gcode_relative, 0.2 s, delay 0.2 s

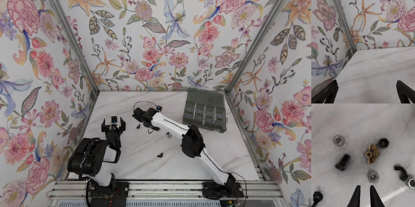R 374 60 79, 47 -22 -85, -46 -89 -3, 16. L 362 329 143, 96 29 -5, 27 -94 -23, 95. Camera -126 57 890, 64 0 -77, 0 -100 0

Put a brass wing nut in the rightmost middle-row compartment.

T1 G91 G1 X-0.4 Y0.7 Z1.1 A0.0 B0.0 C0.0 S15.6
